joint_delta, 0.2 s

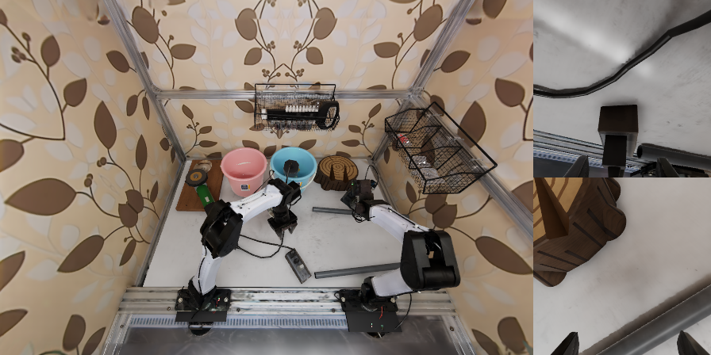R joints 4 85 49 -15 15 42, 380 -324 99, 61 -21 -76, -59 -77 -26, 66. L joints -47 118 99 -77 20 -74, 223 -6 96, -30 -17 -94, 49 -87 0, 46. Camera -126 64 888, 63 1 -77, 0 -100 -1

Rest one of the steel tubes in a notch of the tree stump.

R480549588346498629499 L500488513472481499501
